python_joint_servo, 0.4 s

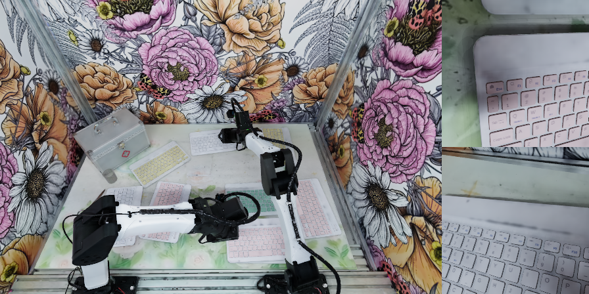R joints 14 146 121 -17 -21 8, 620 -84 58, 58 51 -64, 38 -86 -34, 40. L joints -70 108 76 -37 -2 -72, 151 -96 70, 16 -32 -93, 1 -95 33, 41. Camera -147 -66 877, 65 0 -76, -1 -100 0
right.servo_j([0.250, 2.556, 2.109, -0.297, -0.369, 0.148])
right.gripper.move(0.040)
left.servo_j([-1.220, 1.880, 1.332, -0.649, -0.039, -1.257])
left.gripper.move(0.041)

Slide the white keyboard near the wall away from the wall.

right.servo_j([0.255, 2.597, 2.037, -0.182, -0.360, 0.158])
left.gripper.move(0.040)
